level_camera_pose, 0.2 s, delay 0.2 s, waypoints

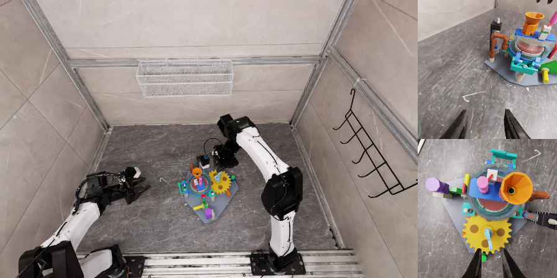R 31 707 428, -38 92 -13, -45 -6 89, 24. L -276 759 383, 73 43 54, 60 -1 -80, 39. Camera 896, -1 77 64, 100 1 0
R508677357462592487455494589024 L431690346573543554560499420039

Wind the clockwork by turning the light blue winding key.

R509687358466590473438500578024 L431690346573543554560499420040
